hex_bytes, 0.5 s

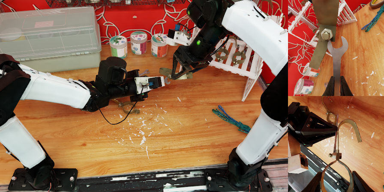R 117 472 499, -41 91 -4, 75 36 55, 50. L 39 548 534, 80 32 51, 17 68 -71, 10. Camera 708, 1 76 65, 100 -1 0

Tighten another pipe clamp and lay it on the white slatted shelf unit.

7FF7FF8028017FC803EC480C7FD7FC7FE80A805FFF
